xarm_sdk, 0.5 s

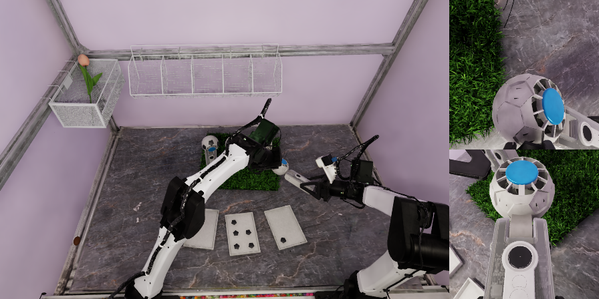R 360 -230 101, 45 80 -40, 68 -60 -42, 47. L 420 -120 146, 31 -52 -80, -22 -85 47, 18. Camera -120 67 878, 64 -1 -77, -2 -100 -1
right.set_servo_cartesian([359.8, -229.7, 101.0, -133.8, -54.2, 8.4])
right.set_gripper_position(423)
left.set_servo_cartesian([419.6, -119.9, 145.8, 149.3, -22.1, -1.9])
left.set_gripper_position(160)

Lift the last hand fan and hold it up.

right.set_servo_cartesian([359.9, -230.4, 101.2, -133.9, -54.3, 8.4])
right.set_gripper_position(13)
left.set_servo_cartesian([424.2, -126.8, 134.9, 149.5, -22.1, -1.9])
left.set_gripper_position(103)
